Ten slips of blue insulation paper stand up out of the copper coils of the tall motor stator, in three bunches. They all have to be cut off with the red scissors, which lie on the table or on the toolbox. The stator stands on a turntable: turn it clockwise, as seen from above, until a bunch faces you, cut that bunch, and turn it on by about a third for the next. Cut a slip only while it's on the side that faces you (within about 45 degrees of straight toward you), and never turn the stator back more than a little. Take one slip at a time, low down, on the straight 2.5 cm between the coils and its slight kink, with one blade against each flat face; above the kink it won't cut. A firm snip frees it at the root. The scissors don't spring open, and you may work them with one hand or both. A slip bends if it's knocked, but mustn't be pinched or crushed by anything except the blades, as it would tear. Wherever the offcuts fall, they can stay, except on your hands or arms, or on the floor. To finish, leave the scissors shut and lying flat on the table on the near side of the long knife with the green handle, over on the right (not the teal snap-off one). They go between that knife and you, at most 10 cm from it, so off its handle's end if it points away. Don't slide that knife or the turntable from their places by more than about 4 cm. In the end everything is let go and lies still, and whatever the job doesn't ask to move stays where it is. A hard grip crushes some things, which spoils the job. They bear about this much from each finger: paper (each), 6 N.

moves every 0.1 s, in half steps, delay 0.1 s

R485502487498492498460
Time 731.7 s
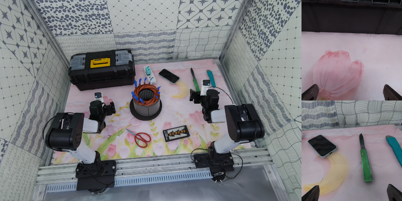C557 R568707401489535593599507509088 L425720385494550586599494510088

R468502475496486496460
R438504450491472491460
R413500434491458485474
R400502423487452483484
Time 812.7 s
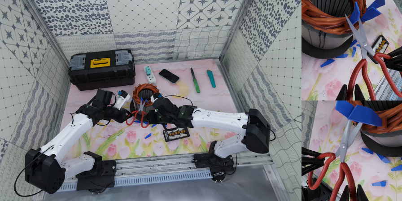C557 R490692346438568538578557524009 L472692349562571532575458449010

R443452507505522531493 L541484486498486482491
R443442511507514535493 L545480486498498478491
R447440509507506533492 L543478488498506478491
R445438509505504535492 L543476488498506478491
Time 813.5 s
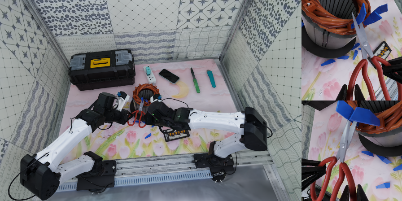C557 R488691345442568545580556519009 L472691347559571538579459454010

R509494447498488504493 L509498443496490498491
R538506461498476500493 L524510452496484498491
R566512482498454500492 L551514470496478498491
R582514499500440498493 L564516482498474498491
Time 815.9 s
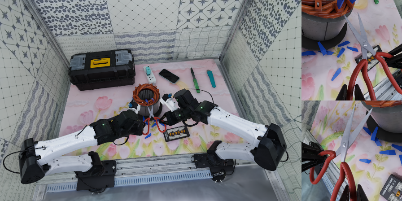C557 R508692340427568507560559555009 L488693336551571549586459470010

hold
hold
R494498520496498502493 L492496521496500502491
R488496541492498503493 L486494539494502503491
R485496555494498503493 L485494553494502503491
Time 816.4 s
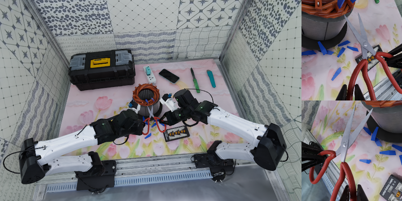C557 R508693342426567505559561554009 L487693338550573547586458471010

R485494557 L489494555
R487494533498510500493 L499496532500490500491
R487494513500522500493 L509496517502478500491
R474480502501526506493 L533478509505474486491
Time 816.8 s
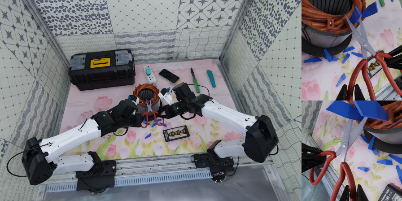C557 R506692349426566506560562551009 L486692345547574548588459476010

R460466494503526514493 L559460511508474473491
R456460496502518518493 L563452514509484469491
R454456498504508522493 L569444516511492465491
R456454500504502522493 L565442516511500465491
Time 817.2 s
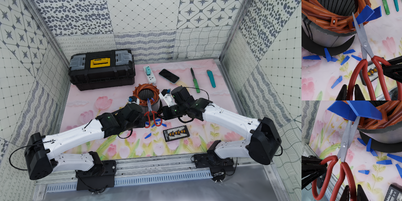C557 R505692349428568516566560545009 L488692345542574553590458486010

R456450498502500524493 L563440516511500465491
R467454491498500520493 L548446504510502473491
R477458484499500514493 L533452493508502483491
R487466463497502512493 L523462470507502489491
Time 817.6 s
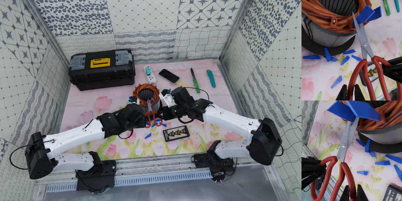C557 R505692348428568517567559546009 L488692344541574553590459487010

R499478444495504506493 L515476447505500494491
R518490453492492503493 L525490450502494496491
R538500475492480501493 L533502467502488498491
R556506505492458501493 L553506493502482500491
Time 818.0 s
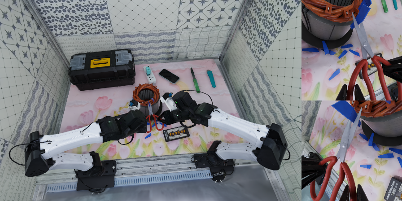C557 R508691342428568514564559549009 L491690337540574554590459489010

R570506524492444501493 L566506508504478500491
R569502532492438501493 L567504514504478498491
R564500530494436501493 L561502511506480499491
R551498517492446503493 L548502504506488501491
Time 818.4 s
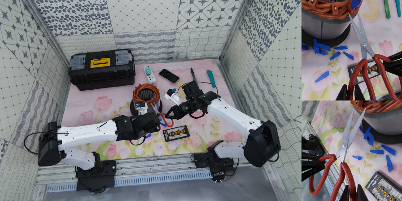C557 R518692349427568492548559565009 L501692340532574559591459502010

R539494508492458503493 L540500500506494501491
R524492496494474503493 L525498494
R511490491494486503493 L513494493506502503491
R503488490492494503493 L506494497506502503491
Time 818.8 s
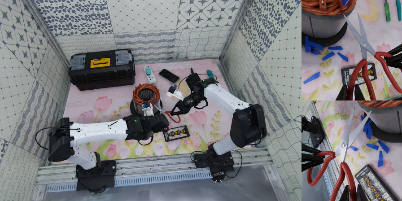C557 R524693351429568479536560572009 L506693339531574560591458505010

R499488494492498503493 L502494500506502503491
R496488496492500501493 L502494504506500503491
R496490496492500501493 L502496504506500503491
R496490496492502501493 L502496504506500503491
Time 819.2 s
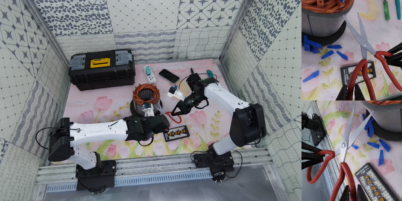C557 R524693351430568478534559573009 L506692339531574560591458505010

R496492496492502501493
R497494494490504501493
R497496494490504501493
R499496494492504501493
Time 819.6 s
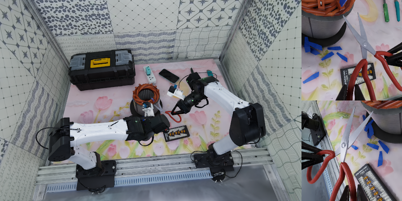C557 R524692351430568478534559574009 L506692339530573561591458505010

R499496494492504501493
R499496494492504501493
R499496494492504501493
R499496494492504501493
R499496494492504501493
R497496494494504501493
R496496496494502501493
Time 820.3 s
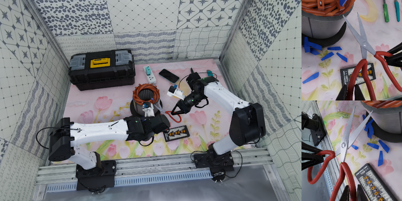C557 R524692351430568478535559573009 L506692339530573561591458505010

R498496496
R498496498
R498498498
R498498498
